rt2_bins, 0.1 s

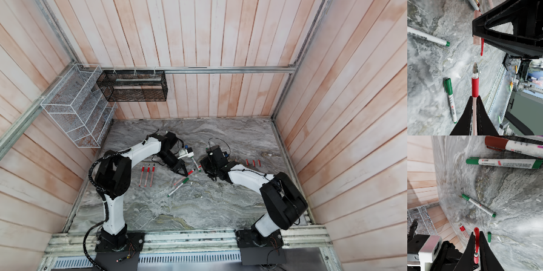R 330 -64 89, 52 46 -72, -58 -42 -69, 9. L 276 25 90, -38 -61 -70, -55 -46 70, 8. Camera -122 -56 889, 63 -2 -78, -3 -100 0

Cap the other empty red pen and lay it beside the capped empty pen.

0 128 128 128 128 128 128 255 128 128 128 128 128 128 255
